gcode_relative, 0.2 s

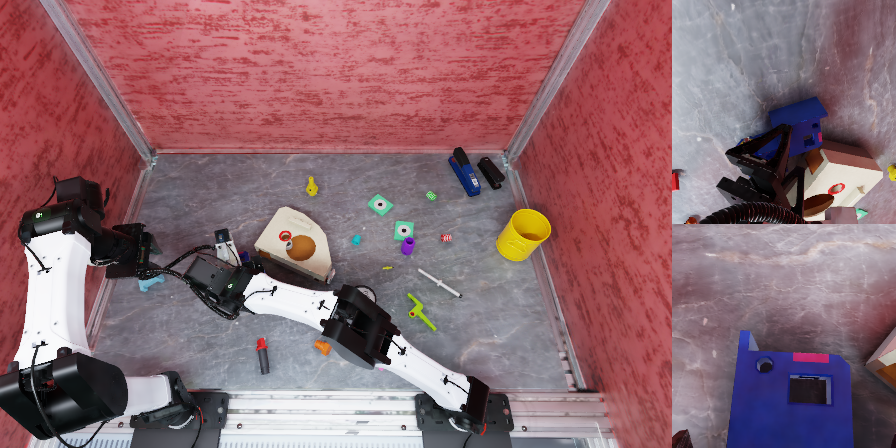R 316 219 66, 67 20 -72, 28 -96 -1, 87. L 261 342 220, 25 -20 -95, 97 4 25, 28. Camera -83 -38 924, 52 1 -85, 1 -100 -1

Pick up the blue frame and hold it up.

T1 G91 G1 X0.0 Y0.0 Z0.0 A0.0 B0.0 C0.0 S85.5
T2 G91 G1 X0.0 Y0.0 Z0.0 A0.0 B0.0 C0.0 S28.6
